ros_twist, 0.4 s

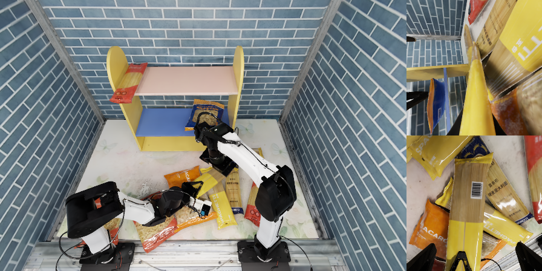R 289 -133 176, 11 -10 -99, -65 -76 1, 92. L 243 -57 99, 67 -67 -31, -28 17 -95, 20. Camera -123 -65 881, 64 -1 -77, -1 -100 0

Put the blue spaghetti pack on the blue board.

right_twist: {linear: {x: 0.003, y: -0.078, z: -0.043}, angular: {x: -0.03, y: -0.06, z: 0.43}}
right_gripper: {position: 0.092}
left_twist: {linear: {x: 0.007, y: 0.050, z: -0.006}, angular: {x: -1.00, y: 0.97, z: 0.46}}
left_gripper: {position: 0.000}
